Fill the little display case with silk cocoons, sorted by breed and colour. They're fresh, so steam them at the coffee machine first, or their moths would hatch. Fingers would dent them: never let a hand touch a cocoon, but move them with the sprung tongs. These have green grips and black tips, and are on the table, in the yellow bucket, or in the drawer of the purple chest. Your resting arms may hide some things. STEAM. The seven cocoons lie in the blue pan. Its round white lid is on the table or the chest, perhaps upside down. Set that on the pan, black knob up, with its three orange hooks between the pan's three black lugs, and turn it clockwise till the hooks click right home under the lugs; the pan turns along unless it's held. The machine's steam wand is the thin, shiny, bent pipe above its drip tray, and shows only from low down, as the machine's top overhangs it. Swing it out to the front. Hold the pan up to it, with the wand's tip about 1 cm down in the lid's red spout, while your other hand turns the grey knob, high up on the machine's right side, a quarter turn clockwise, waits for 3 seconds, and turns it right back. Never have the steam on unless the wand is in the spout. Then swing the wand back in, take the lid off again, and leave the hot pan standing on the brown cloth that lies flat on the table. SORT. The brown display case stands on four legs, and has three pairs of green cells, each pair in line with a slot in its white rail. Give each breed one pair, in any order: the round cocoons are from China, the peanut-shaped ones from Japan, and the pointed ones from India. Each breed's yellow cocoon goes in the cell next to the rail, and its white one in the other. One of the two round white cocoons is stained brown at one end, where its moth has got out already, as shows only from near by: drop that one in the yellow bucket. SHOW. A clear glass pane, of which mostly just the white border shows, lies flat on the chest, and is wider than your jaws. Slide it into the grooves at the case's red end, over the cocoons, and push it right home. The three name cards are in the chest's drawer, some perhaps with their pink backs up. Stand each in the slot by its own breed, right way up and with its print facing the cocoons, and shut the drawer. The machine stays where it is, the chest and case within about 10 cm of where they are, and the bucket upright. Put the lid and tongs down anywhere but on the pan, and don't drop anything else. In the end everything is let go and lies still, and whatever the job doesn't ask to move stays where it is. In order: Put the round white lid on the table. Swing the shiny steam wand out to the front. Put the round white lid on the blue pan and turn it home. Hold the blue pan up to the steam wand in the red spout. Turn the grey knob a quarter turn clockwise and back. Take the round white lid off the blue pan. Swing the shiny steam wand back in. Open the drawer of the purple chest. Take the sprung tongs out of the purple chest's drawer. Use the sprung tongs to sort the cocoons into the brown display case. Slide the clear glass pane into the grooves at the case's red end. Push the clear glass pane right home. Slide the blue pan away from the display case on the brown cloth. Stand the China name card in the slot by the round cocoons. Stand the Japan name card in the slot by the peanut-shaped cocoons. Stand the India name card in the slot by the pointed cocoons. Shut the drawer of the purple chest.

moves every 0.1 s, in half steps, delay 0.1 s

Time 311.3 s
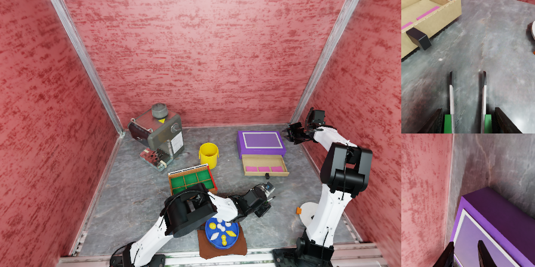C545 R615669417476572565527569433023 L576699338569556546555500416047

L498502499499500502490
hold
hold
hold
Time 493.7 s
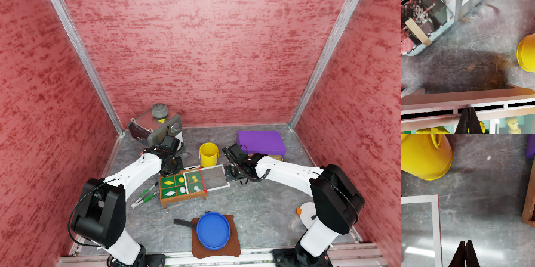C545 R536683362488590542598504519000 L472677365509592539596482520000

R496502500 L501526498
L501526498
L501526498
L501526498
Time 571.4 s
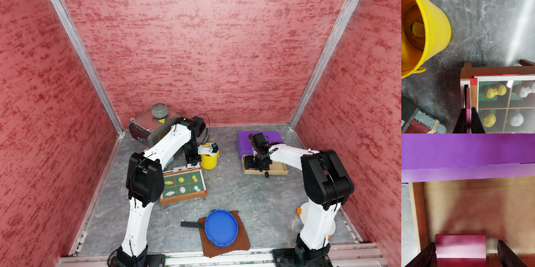C545 R569695380500595531600501496064 L493671369508600501518499402003

R517506490496502494500 L497488503
R516506489496502494500 L497494501
R515506491496502494500
R515506491496502494500
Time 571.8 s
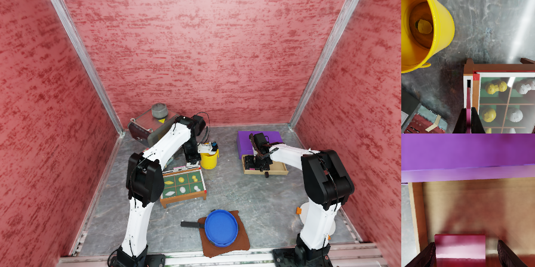C545 R569695380500595531600501496064 L493669370507600502519500402003

R515506491496502494500
R515506491496502494500
R515506491496504494500
R513506490496504494500
R515506491496504494500
R515506491496504494500
R515506491496504494500
R516504489496504494500 L503506499
R516504489496504494500 L503510499
R516504489496504494500 L503510499
R516502489496504494500 L500508500
R516502489496504494500 L503510503
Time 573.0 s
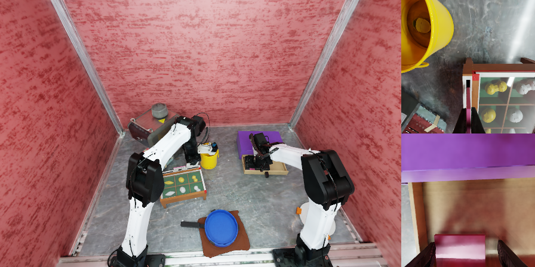C545 R569695380500595531600501496064 L493670369507600501519500402003

R517500490496504494500 L504516506
R517500490496504494500 L503520503
R517498490496504494500 L501526498
R517498490496504494500 L499522497
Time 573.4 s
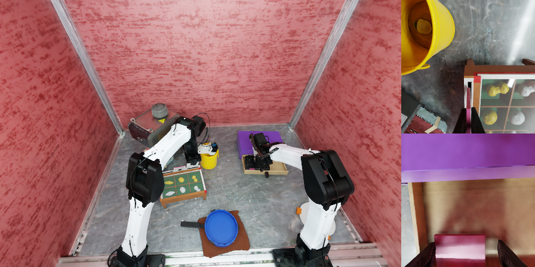C545 R569695380500595531600501496064 L493672370507600501519500402003

R517496490496504494500 L500512500
R517496490496504494500
R517494490496502494500
R517494490496504494500 L509500499
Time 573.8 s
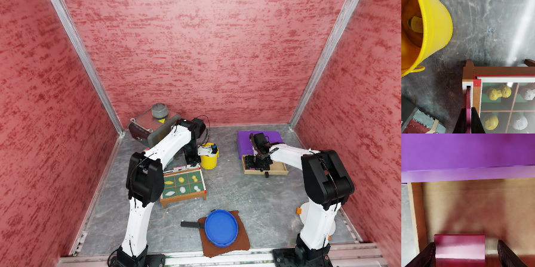C545 R570695380500595531600502496064 L493674370506600501519500402003

R517494490496504494500 L513500499498498499498
R517486490496504494500 L518498503500498500498
R517480490496504494500 L523498508
R517480490496504494500 L519500506
R515480491496502494500 L513502506
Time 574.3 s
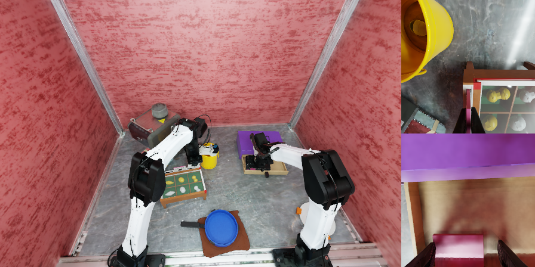C545 R571695379500595530600501495064 L494673370506600501520500402003

R508480492 L516508509502502494498
R504480495 L518512514506502492498
R503480497 L522512516508504482498
R503480497 L523512517509504473498
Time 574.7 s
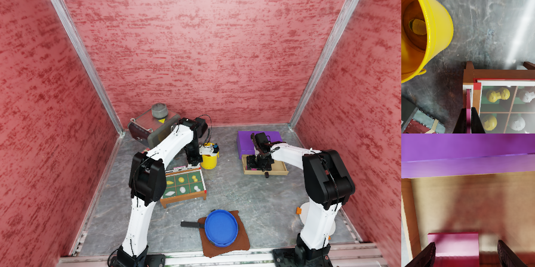C545 R572695378502596528600500495064 L494674370505600501520499402003

R500500500500500500500 L500500500500500500498
R500500500500500500500 L500500500
R497500503
R494500504 L497500503
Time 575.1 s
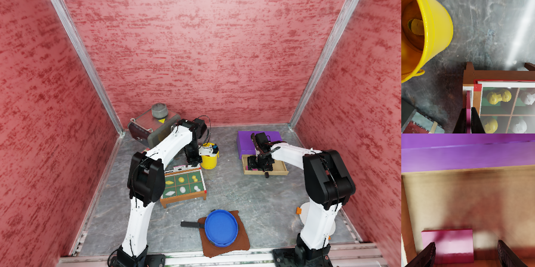C545 R573695377504596527600497494064 L494674370507600501521500402003

R494500504 L498500504
R494500504 L498500504
R494500504 L508500508504504495498
R494500504 L514500513507506490498
R494500504 L517500512507506488498
R494500504 L519500512508506482498
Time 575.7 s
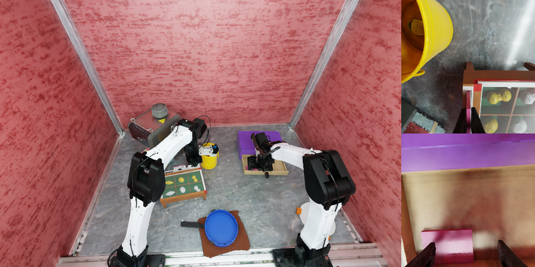C545 R573695377504596527600497494064 L494674370507600501520500402003

R496500505 L521500511508506475498
R494500504 L522500509509506469498
R494500504 L520502509510506467498
R496500505 L517502507508504471498
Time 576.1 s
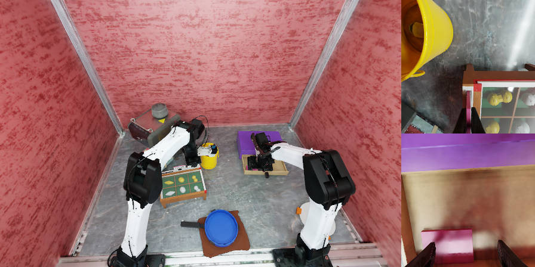C545 R573695377504596527600497494064 L494675370514599503519500402003

R496500505 L515504506506504476498
R496500505 L512504503504504480498
R497500503 L511504500503504484498
R497500503 L511504500503504488498
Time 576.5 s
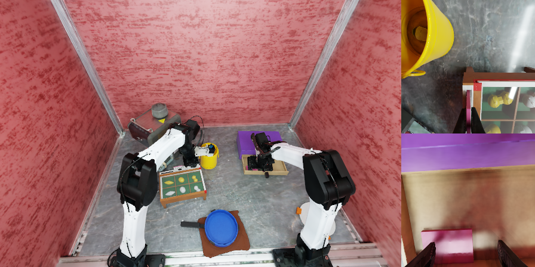C545 R573695377504596527600497494064 L493675370521598504519500402003

L512504503502504490498
L511504500501504492498
L511504500501504492498
L509504499501502492498
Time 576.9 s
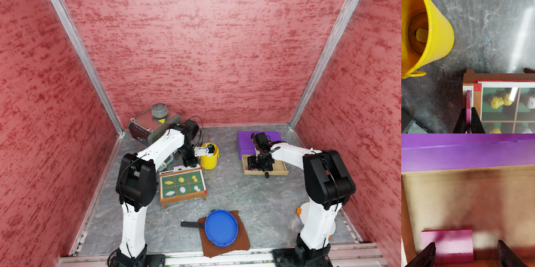C545 R573695377504596527600497494064 L493675370522597505519500402003

L509502499501502494498
L509502499
L506502501
L506502502
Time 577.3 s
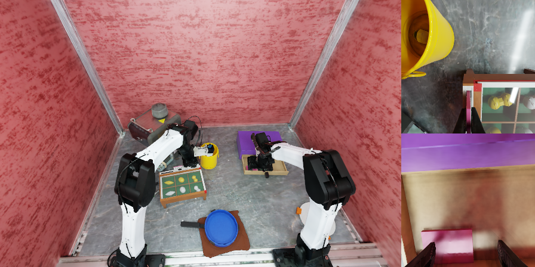C545 R573695377504596527600498494064 L493675370524597505519500402003

L506502502
L504502502
L504502502
L504502502
L504502502
L504502502
L504502502
L504502502
L504502502
R493494506504500502500 L504502502
R487488510507500503500 L504502502
R478488510506502502500 L504502502
R472488510506502502500 L504502502
R465488511506502502500 L504502502
R460488511507498503500 L504502502
R466488509506498502500 L504502502
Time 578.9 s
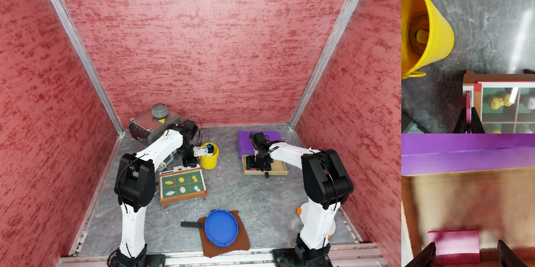C545 R570695378503596527600498494064 L493675370524597505519500402003

R476488509506500502500 L504502502
R483488508506500502500 L504502502
R487482510507502503500 L504502502
R489480510507502503500 L504502502
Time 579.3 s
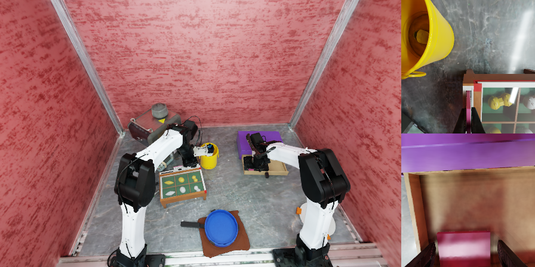C545 R568696378503596526600498495064 L493675370524597505519500402003

R488486512507502503500 L504502502
R487492514509502504500 L504502502
R488496512507500503500 L504502502
R489502510507500503500 L504502502
R490504509507500503500 L504502502
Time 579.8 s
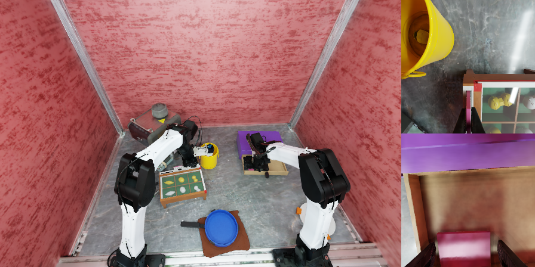C545 R568696378504596526600498494064 L493675370524597505519500402003

R490504509507500503500 L504502502
R490504509506500502500 L504502502
R491504505 L504502502
R491504505 L504502502
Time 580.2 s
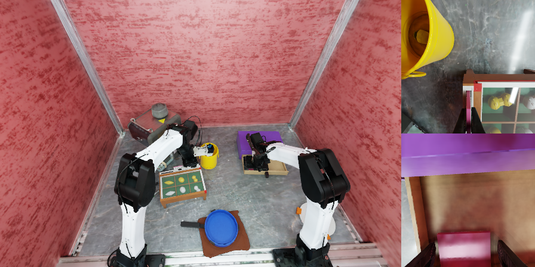C545 R568696379504596528600498494064 L493675370524597505519500402003

R492504503 L504502502
R493504501 L504502502
R492504499 L504502502
R493504495 L504502502
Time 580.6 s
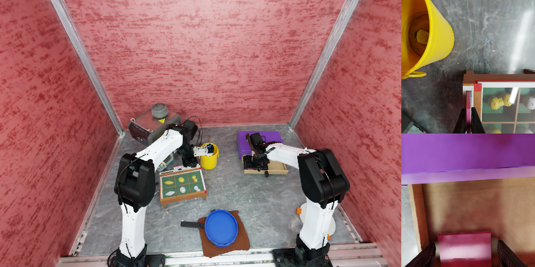C545 R568696380504595530600498494064 L493675370524597505519500402003

R494504493 L504502502
R494504493 L504502502
R494504493 L504502502
R494504493 L504502502
R494504493 L504502502
R494504493497498501483 L504502502
R494504493497498501483 L504502502
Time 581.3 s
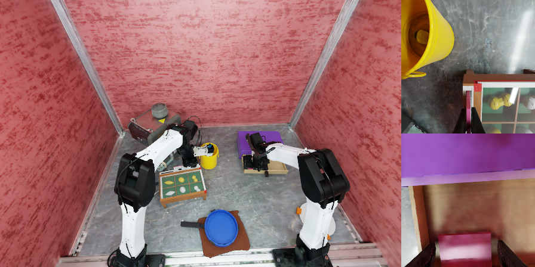C545 R568696380505595531600497493057 L493675370524597505519500402003

R492504492497498503491 L504502502
R493504491497498503493 L504502502
R493504491497498503493
R493504491497498503493
R493504491
R493504491
R493504491
R493504491
R493504491
R493504491
R493504491
R493504491
R493504491
R493504491
R493504491
R493504491
R493504491
R499492482493498501490 L497500501500500500516
R502480475488498502490 L493500501500500500516
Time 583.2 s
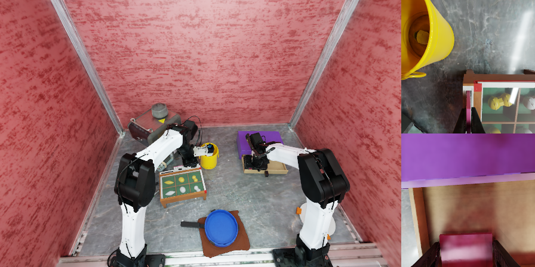C545 R568696380505595531600497493055 L494675370525597505519500402006

R506452472487498501490 L492500499500498500512
R506422470487498501490 L474494489496496505500
R496394489497496507490 L465464476490496509500
R488372512510496513490 L459436465484496513500
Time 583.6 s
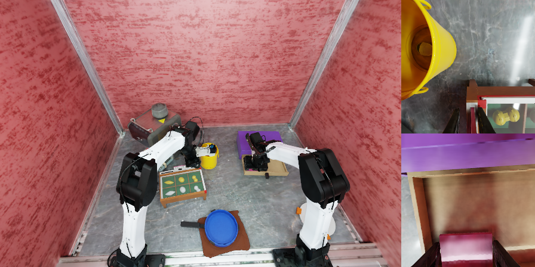C545 R567693377502597524600499494054 L497677371529596507517502402018

R445364531519490537490 L464408473489496510500
R409366544525484559490 L468392484496496509500
R385364540524476576490 L478408475485480496500
R373356537525470583490 L486430461469462480500
